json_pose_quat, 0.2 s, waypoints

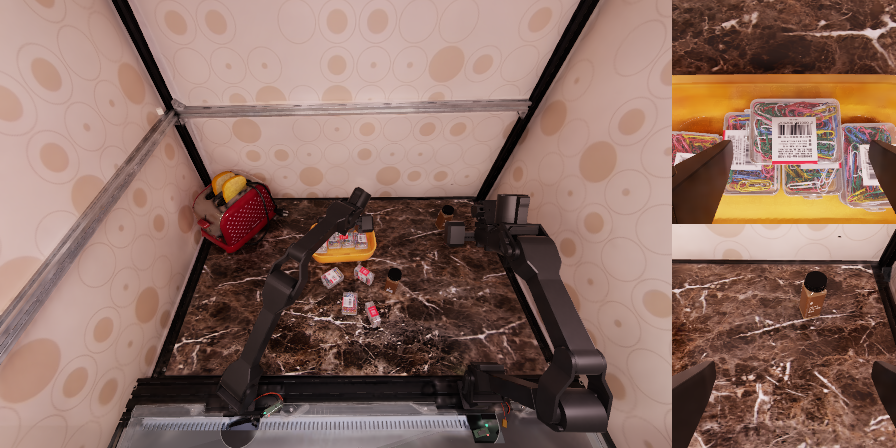R 350 -312 285, 76 -2 -65, -1 -100 1, 86. L 512 25 97, 54 2 -84, 5 -100 1, 73. Camera -124 55 876, 64 0 -77, -1 -100 -1
{"right": {"position": [0.350, -0.312, 0.285], "rotation": [0.009, 0.909, -0.003, 0.416], "gripper": 0.086}, "left": {"position": [0.512, 0.025, 0.097], "rotation": [0.004, -0.958, -0.026, -0.284], "gripper": 0.073}}

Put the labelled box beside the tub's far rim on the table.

{"right": {"rotation": [0.009, 0.909, -0.003, 0.417]}, "left": {"position": [0.520, 0.026, 0.082], "rotation": [0.005, -0.958, -0.029, -0.284], "gripper": 0.083}}
